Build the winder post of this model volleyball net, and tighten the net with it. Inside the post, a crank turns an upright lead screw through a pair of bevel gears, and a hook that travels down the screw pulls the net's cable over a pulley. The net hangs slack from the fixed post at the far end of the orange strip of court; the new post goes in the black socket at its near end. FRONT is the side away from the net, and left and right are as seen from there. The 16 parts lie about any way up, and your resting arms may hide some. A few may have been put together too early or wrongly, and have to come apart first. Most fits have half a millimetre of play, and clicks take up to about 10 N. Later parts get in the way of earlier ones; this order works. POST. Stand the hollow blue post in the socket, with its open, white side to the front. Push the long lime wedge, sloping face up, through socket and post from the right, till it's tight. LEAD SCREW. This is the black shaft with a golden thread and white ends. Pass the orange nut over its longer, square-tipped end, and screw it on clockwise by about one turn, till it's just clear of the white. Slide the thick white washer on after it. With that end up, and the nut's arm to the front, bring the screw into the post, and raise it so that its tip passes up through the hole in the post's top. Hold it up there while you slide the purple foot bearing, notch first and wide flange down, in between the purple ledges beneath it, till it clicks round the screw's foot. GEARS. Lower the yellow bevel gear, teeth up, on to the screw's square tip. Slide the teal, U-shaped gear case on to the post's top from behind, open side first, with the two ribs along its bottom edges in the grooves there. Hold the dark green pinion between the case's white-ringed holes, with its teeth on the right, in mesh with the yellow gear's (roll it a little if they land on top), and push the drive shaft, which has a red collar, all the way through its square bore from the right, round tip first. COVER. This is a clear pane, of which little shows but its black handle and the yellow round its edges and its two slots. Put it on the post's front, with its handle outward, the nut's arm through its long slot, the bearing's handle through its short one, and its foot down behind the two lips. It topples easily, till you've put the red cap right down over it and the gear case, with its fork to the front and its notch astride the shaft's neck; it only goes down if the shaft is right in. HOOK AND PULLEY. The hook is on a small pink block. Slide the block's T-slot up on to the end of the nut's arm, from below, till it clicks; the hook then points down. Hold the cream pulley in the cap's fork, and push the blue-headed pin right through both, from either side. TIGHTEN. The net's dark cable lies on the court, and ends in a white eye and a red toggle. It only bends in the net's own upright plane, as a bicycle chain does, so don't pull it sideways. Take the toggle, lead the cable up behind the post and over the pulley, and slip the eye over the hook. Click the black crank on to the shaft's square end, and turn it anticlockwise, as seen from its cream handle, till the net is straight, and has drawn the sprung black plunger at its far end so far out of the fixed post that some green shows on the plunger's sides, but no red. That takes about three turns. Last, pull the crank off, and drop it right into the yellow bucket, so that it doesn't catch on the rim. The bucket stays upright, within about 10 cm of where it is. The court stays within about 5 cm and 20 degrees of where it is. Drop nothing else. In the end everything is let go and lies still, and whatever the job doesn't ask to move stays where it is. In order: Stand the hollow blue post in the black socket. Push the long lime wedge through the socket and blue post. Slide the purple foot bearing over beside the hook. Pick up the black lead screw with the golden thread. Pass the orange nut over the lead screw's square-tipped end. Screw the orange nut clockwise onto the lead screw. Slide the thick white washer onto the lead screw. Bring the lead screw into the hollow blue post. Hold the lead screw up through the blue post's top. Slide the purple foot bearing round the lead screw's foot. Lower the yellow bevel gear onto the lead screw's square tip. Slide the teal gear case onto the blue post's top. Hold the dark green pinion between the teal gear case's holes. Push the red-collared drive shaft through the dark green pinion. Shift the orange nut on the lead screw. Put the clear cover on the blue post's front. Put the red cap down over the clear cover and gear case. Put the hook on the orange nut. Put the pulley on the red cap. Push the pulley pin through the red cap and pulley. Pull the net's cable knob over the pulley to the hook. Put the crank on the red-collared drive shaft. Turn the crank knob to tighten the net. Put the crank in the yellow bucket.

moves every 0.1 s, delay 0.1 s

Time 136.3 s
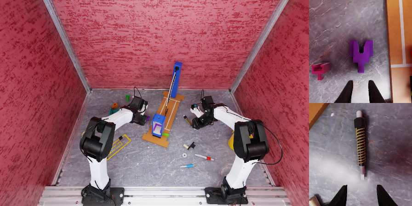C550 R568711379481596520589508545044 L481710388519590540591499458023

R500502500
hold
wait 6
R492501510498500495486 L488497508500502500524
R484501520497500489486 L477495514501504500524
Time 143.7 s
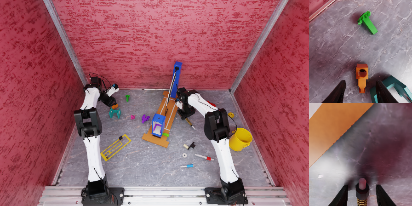C550 R556720401513599509586485549041 L428707424532587537576500435046

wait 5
R500499500500500500460
R500498500500500500460
R500499500500500500481
R500499500500500500482
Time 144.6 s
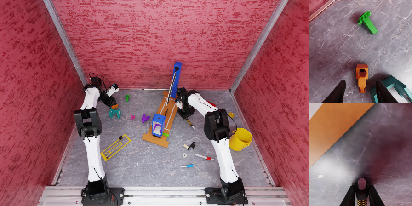C550 R556720401513599509586485549019 L428707424531587538576500435046

R500499500500500500482
R500499500500500500482
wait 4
L503508503
L506514505499499501500
L507517505
L508522505
L507525504497498499500
L504527503497498499500
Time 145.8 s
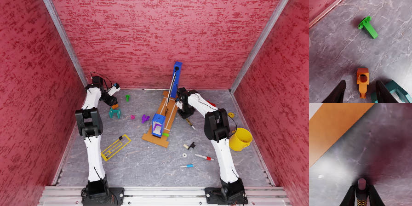C550 R556720401513599509586485549019 L430708426530587539576503435046

L503525502497498499500
L504524501497498499500
L505526500496499499500
L506528499495499499500
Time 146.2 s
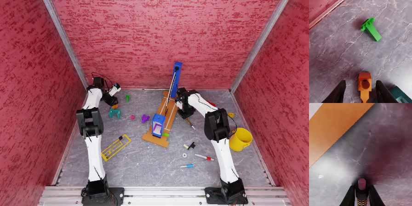C550 R556720401513599509586485549019 L430709428530586541577504436046

L505528497495499499500
L503523497496499499500
L502517497497499499500
L502517496496499499500
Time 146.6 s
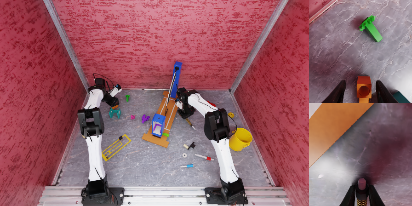C550 R556720400513599508586485549019 L431712429530586541577503437046

L502517495495499499500
L502517494495499499500
L502516495496500499500
L502513495496500500500
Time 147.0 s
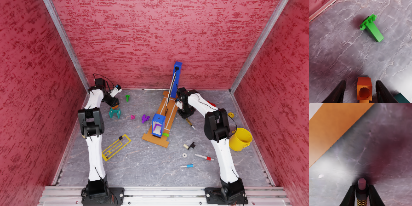C550 R556720401513599509586485549019 L431714428530587540578502437046

L502508497
L501503498
hold
L500498499
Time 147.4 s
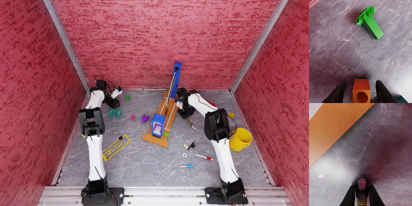C550 R556720401513599509586485549019 L432717428530588537578500437046

L499498499
L499498500
L499498500
L499497501
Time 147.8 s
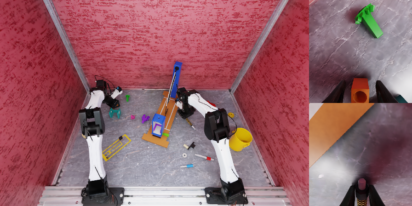C550 R556720401513599509586485549019 L432717427530588537578500437046

L499497502
L499497501
L499497502
L500497502502500500460
L500497502502500500460
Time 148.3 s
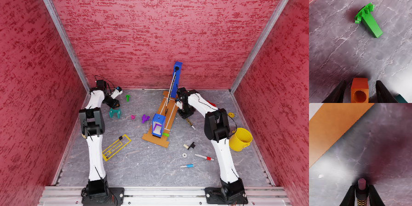C550 R556720401513599509586485549019 L432717427530588536578499437029

L500497502502500500472
L500498501501500500477
L500498501501500500477
L500498500501500500477
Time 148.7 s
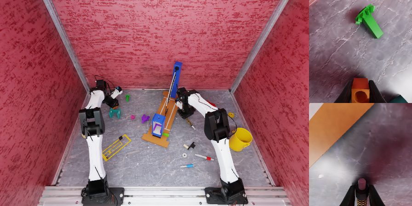C550 R556720401513599509586485549019 L432717427530588537578500437024

hold
L500498500
L501498500
hold
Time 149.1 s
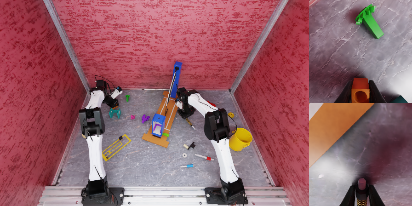C550 R556720401513599509586485549019 L432717427530588537578500437024

hold
hold
hold
hold
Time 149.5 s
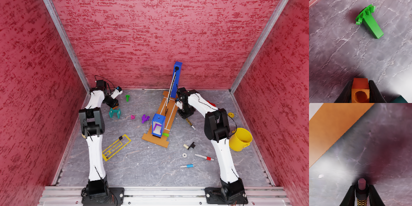C550 R556720401513599509586485549019 L432717427530588537578500437024

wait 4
R500491500 L500490500
R500482500 L500481499
R495471492499504504490 L510465495
R490466482497507508490 L521450492
R488473473495510511490 L531447489501501501490
